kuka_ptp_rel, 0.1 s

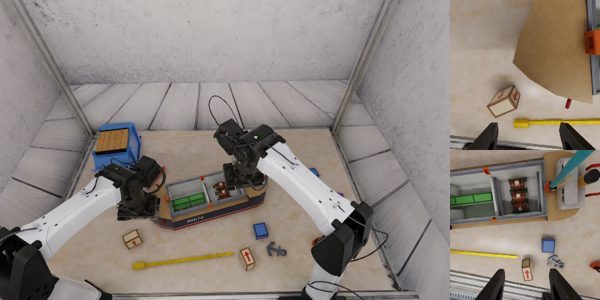R joints 40 98 107 -85 6 29, 283 -96 241, 25 8 -97, 17 -99 -4, 49. L joints -28 83 68 -70 -8 -28, 243 204 132, 14 8 -99, 1 -100 -8, 62. Camera -136 -49 865, 66 -1 -75, -2 -100 -1

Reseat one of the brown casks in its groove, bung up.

R: PTP_REL {A1 -0.30, A2 3.07, A3 2.55, A4 -0.14, A5 -0.64, A6 -1.00}
R: GRIP(51.0)
L: PTP_REL {A1 0.21, A2 -1.30, A3 -1.55, A4 0.48, A5 -0.37, A6 -2.20}
L: GRIP(66.8)
